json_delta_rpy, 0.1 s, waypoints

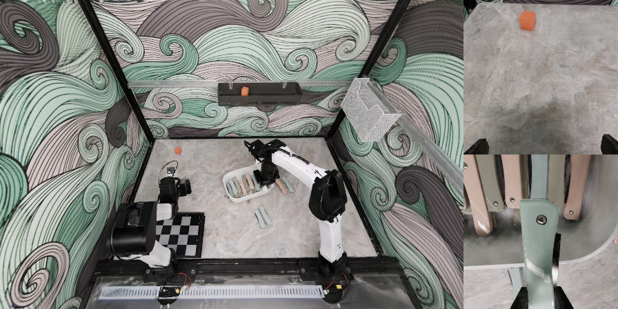R 327 -89 115, -3 0 -100, 25 -97 -1, 22. L 379 332 63, 85 9 -52, 11 -99 1, 93. Camera -125 58 876, 64 0 -76, -1 -100 -1

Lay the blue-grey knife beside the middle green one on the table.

{"right": {"position": {"x": -7.1, "y": -0.1, "z": 14.2}, "rotation": {"roll": -0.1, "pitch": -1.1, "yaw": 0.0}, "grip": 0.00}}
